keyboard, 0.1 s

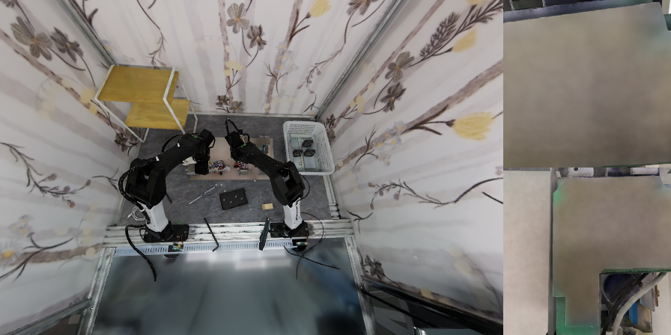R -2 797 433, -3 87 50, 100 0 6, 32. L -193 811 343, 0 100 -1, -6 1 100, 95. Camera 856, 8 92 39, 100 -8 0

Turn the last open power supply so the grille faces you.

R> a2 f4 s3 k1 q1 x32 L> f1 x40
